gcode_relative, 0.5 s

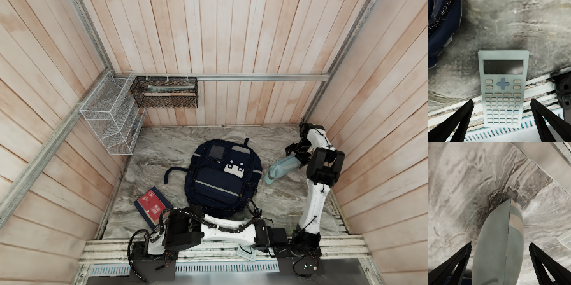R 430 -419 36, -6 5 -100, -86 -50 3, 93. L 37 -103 39, 19 -6 -98, -34 -94 -1, 93. Camera -117 52 888, 63 -1 -78, -2 -100 0

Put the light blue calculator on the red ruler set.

T1 G91 G1 X1.7 Y-0.3 Z73.9 A-1.3 B-5.1 C-0.1 S93.4
T2 G91 G1 X0.1 Y0.7 Z-12.0 A0.0 B0.0 C0.0 S93.4
